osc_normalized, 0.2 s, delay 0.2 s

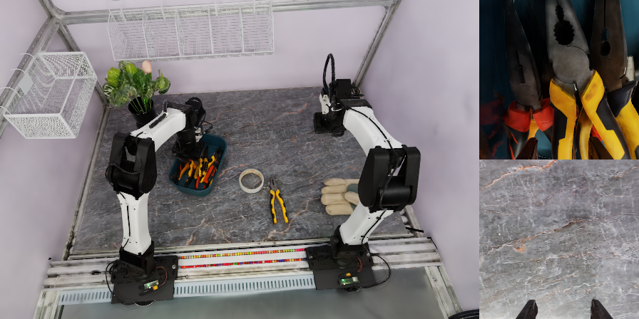R 418 -311 138, 48 0 -88, 0 -100 0, 40. L 355 164 54, -8 3 -100, -27 -96 -1, 36. Camera -178 8 898, 53 -2 -85, -6 -100 -1

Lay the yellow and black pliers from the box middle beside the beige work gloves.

[0.000, 0.000, 0.000, 0.000, 0.000, 0.000, 0.09, 0.000, 0.000, 0.000, 0.000, 0.000, 0.000, 0.28]
